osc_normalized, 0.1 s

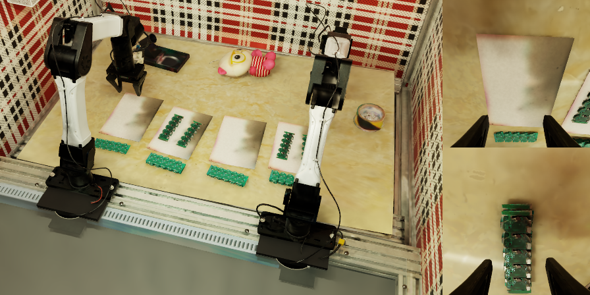R 535 -311 42, 23 5 -97, 20 -98 0, 58. L 333 290 90, -1 1 -100, 0 -100 -1, 58. Camera -705 -290 1068, 66 18 -73, 26 -97 0

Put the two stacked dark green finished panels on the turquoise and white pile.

[-0.036, 0.050, 0.028, -0.001, -0.004, -0.018, -0.32, 0.000, 0.000, 0.000, 0.000, 0.000, 0.000, -0.31]
